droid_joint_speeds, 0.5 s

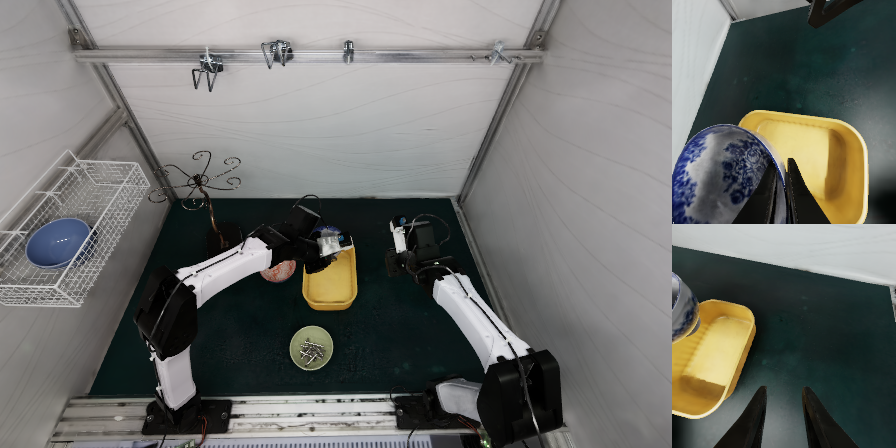R joints 13 72 55 -30 -1 0, 352 -227 179, 67 16 -72, 22 -97 0, 37. L joints -39 109 89 -30 16 40, 365 -50 158, 31 -60 -74, -95 -17 -26, 8. Camera -136 -46 883, 65 -2 -76, -2 -100 1

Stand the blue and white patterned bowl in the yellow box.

[0.00, 0.00, 0.00, 0.00, 0.00, 0.00, 0.60, -0.03, 0.18, -0.27, 0.45, -0.05, -0.01, 1.00]
